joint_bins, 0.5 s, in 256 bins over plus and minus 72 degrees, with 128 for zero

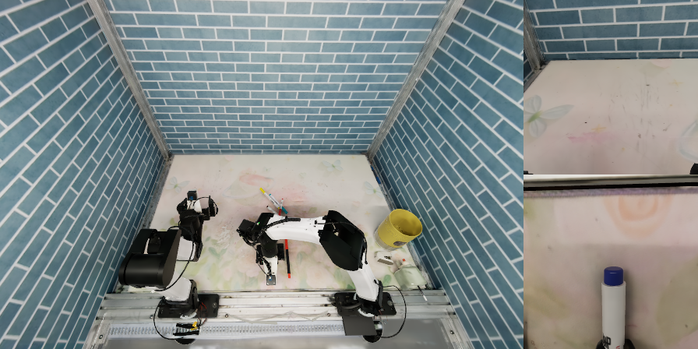R joints 63 123 88 -68 -7 -117, 135 12 15, -22 -14 -97, 0 99 -14, 10. L joints -2 89 13 65 -9 2, 369 318 116, 97 12 -19, 11 -99 -5, 90. Camera -129 68 877, 64 -2 -77, -1 -100 1

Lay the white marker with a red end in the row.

128 126 133 121 128 129 71 128 128 128 128 128 128 255
